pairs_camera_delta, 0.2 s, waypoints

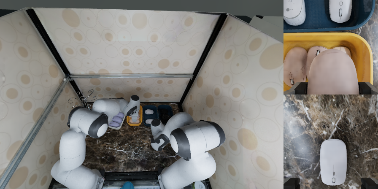R 148 402 1036, 16 69 70, 32 -71 63, 75. L -70 204 1150, -6 63 78, -1 78 -63, 57. Camera 1128, 3 -66 -75

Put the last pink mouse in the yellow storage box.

R: position x=+0 y=+0 z=+2 rotation rx=-0.3 ry=+0.2 rz=-0.3 grip=+1 | L: position x=+4 y=-1 z=+22 rotation rx=-2.0 ry=+1.2 rz=-0.9 grip=-41
